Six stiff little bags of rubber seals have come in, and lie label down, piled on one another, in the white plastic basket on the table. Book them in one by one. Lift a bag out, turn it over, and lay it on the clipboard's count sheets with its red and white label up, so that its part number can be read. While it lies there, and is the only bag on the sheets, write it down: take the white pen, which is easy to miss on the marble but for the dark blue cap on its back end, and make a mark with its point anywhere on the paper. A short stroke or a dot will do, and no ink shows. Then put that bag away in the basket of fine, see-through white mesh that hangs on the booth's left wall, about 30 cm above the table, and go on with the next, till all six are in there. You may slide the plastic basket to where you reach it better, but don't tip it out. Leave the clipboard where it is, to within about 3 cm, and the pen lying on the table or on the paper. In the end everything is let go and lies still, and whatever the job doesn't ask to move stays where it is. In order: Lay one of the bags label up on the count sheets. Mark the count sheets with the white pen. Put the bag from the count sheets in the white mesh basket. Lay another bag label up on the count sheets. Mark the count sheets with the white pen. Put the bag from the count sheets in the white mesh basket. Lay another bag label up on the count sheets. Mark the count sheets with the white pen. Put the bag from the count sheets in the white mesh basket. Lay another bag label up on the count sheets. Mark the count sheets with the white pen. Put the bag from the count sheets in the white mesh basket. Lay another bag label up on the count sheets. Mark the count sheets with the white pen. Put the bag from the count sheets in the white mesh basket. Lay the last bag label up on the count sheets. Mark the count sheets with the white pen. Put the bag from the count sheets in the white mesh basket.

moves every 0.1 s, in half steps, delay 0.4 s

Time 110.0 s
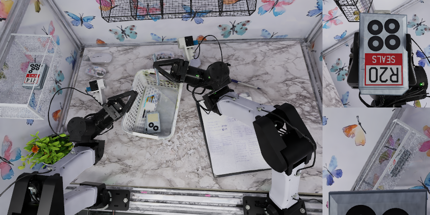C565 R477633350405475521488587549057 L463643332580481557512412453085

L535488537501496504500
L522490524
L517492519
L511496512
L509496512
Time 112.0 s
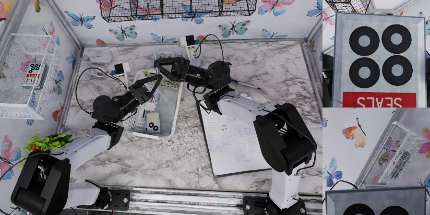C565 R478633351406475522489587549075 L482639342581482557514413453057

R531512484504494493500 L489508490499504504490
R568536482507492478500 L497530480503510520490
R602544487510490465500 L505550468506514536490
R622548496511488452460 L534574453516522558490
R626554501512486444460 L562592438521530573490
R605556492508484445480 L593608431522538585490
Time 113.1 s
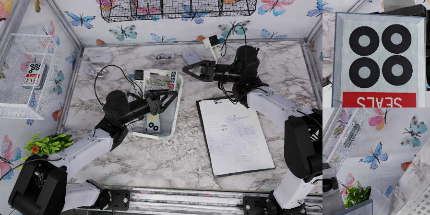C565 R502648354402507520516584552036 L495653333590512542536427442057

R609576485501480436500 L566648448523538597490
R628594485499478426500 L551650455525540597490
R654596491504478413500 L535654465525538591490
R672592497509476406500 L525650474525536582490
R682582505512478401500 L512628483520526559490
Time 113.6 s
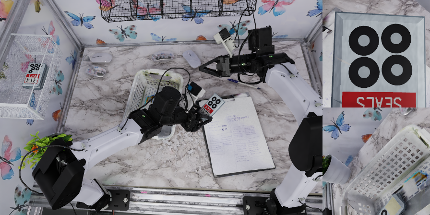C565 R517652357407534516536569562036 L521672321581555521547462420057

R686576514514480400500 L508602490513518540490
R672570513512484409500 L498572499507508521490
R657562515510488418500 L497552505504502509490
R612546505505492441500 L495538503
R575530503502496463500 L496532501
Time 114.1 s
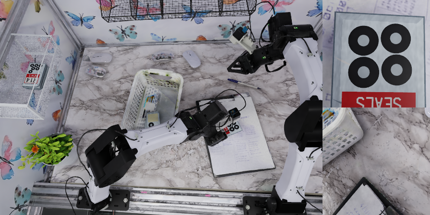C565 R544665365433572518559538571036 L534696314553583516537494407057

R538518497497498480500 L491532496
R519512495496500491500 L486534493495500505490
R513510493 L484532491496500507490
R507510494 L486528491496500507490
R504510493 L486526493495500505490
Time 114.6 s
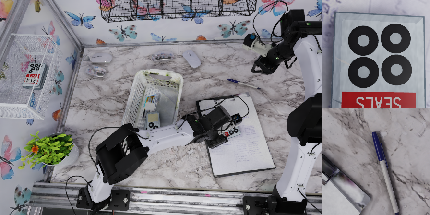C565 R570675369472593523563500577036 L535704314548586517533500406057

R504508493 L486524491495500505490
R504508493 L486526491495500505490
R503508495 L486524493497500505490
R503504495 L491516496
L496506499
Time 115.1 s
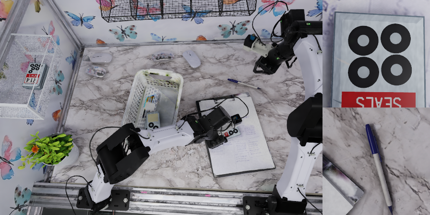C565 R571675369475594523563498578036 L535706314548586517533501406057

R497498497
R497496497
R498496499
R498496499
R498496500
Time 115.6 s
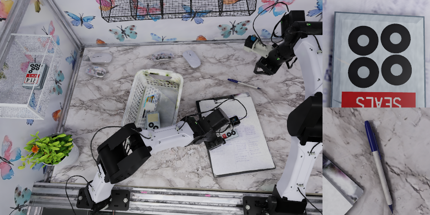C565 R572677369475594522563499577036 L534708313546587516533500406057

R498496500
R499496502
R499496502
R499496502
R499496502
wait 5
R496518511507490503500 L498502499499500502529
R495536524514480505500 L498502499499500502529
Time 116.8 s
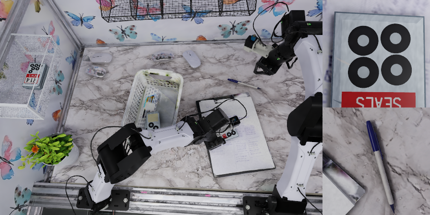C565 R572676369474594521563500577036 L534708313546587517533500406057

R492586529514466509500 L497500497499500502520
R493626532517456510500 L497500497
R494650528513456511500 L490482494
R495656524511460510500 L484462491497500503500
R496622517510472508500 L468426485
R496586511509484504500 L455390482
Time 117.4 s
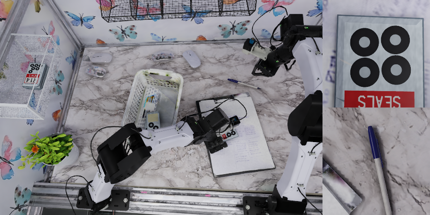C565 R571683370469593522556499583036 L534708314546587517534500406085

R496550509507490503500 L464380486503502495500
R497534505504494501500 L478386495506502488500
R498530499 L490426500504502491500
R497526495 L494460501503500493500
R496524491 L497474505
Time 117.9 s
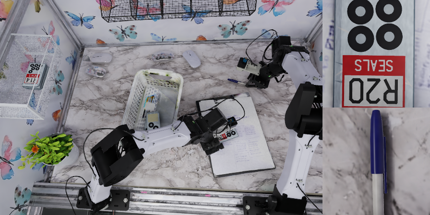C565 R571707372461591517542501591036 L528703310542590514534500406085

R496522491 L503472505503500493500
R496520491 L508466508504500491500
R496520491 L511464510504500489500
R497518488 L511464510504500489500
R498518490 L510466508504500491500
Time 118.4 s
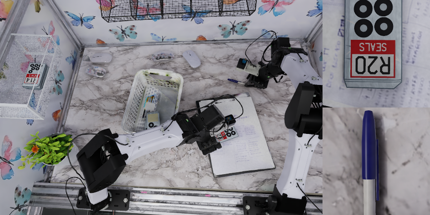C565 R571709373461590519541498591036 L525695309542590515533500406085

R498512492 L512476506504502493500
R500506498 L511486504503502495500
L509492504
L509494504
L507496503
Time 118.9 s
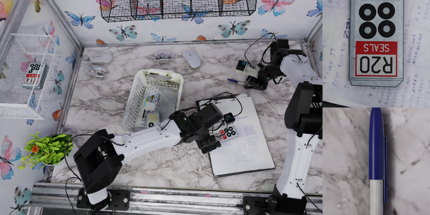C565 R571711372461590518540499592036 L525692310544589516533500406085

L504498501
hold
hold
hold
R500502500500502500488
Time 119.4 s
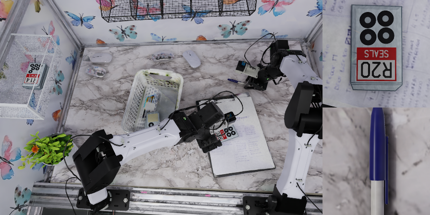C565 R571712372460590518540499592036 L526691310545588516533500406085

R500504500500500500488
R500504500500500500469
R503504497498502499475
R502488500500500498492
R500472500500500500493
R490436500509500510493
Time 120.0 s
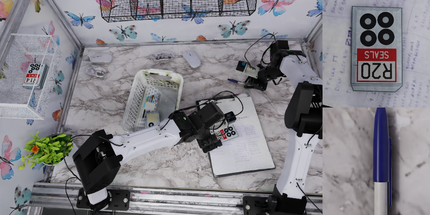C565 R570712372459590517539500592017 L526691310546588516533500406085

R482400502517500519493
R465376492532498540493
R455356482544498555493
R446362470551498570493
R442374470555498578493
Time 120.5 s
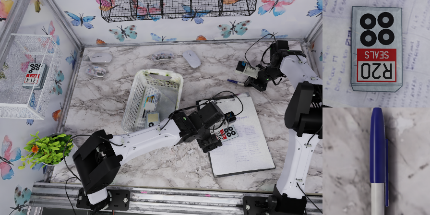C565 R569711371457589517539502592007 L526691310546588516533500406085

R440390465553496578493
R442396464553496578493
R450406469549498569493
R456416471545498559493
R472444486536498541493
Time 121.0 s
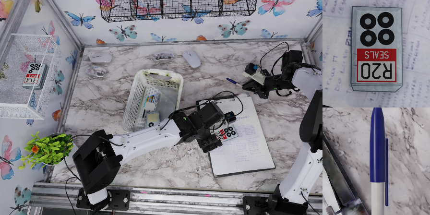C565 R561698360430565530540502592007 L526691310546588516533500406085

R483468498529498528493
R494486510524498515493 L512508506501500496500
R498504511516498507493 L523514511503500493500
R500514510509500504493 L547538518504500489500
R502514508507500503493 L565566522503500487500
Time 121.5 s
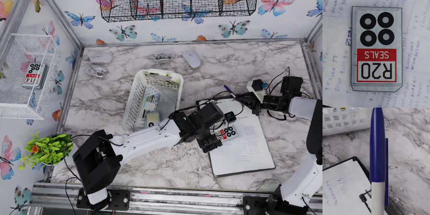C565 R552695348412530538541505591007 L526691310546588516533500406085

R501506506507500503493 L565588522502500489500
R503512503 L556592518500500490500
R508514500498502499493 L541568509500500492500
R512516497 L531548503500500492500
R518516496495502497493 L522530499
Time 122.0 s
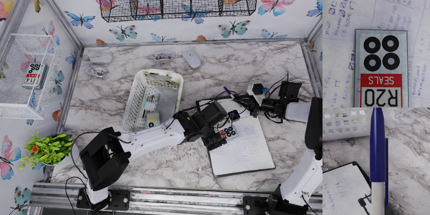C565 R551697348411523539540501592007 L532695314550584519533501406085

R522514497493504496493 L516528496
R519514502493504496493 L506528492
R515514505493506496493 L502528491
R510514506492506494493 L500528490495500505500
R510514506492506494493 L499528488495500505500
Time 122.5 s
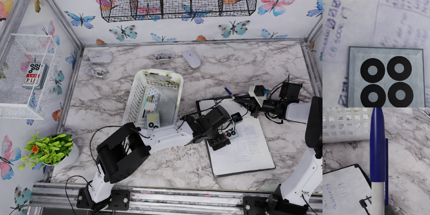C565 R552697348409519538538498592007 L538705316553582520533501406085

R510514506492506494493 L497528488495500505500
R510514506492506494493 L497528488495500505500
R508514506493506496493 L496526491495500505500
R508514506495504495493 L497518495
R505512505495504495493 L497508497
